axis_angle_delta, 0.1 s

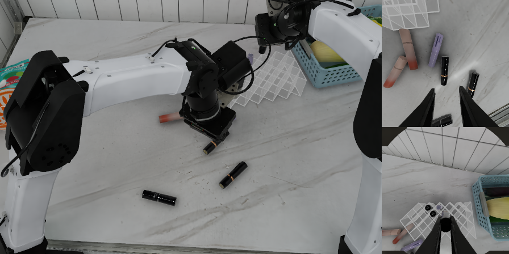R 516 -162 169, 63 16 -76, 24 -97 0, 18. L 293 -42 76, 13 -17 -98, -57 -82 7, 43. Camera -149 -21 728, 57 4 -82, 6 -100 -1

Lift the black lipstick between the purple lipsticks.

right position: -0.3 0.1 -1.6; rotation: -0.24 0.67 0.70 2.3; gripper: 1.2
left position: 0.8 -0.1 -1.2; rotation: 0.25 -0.72 -0.65 5.7; gripper: 4.4
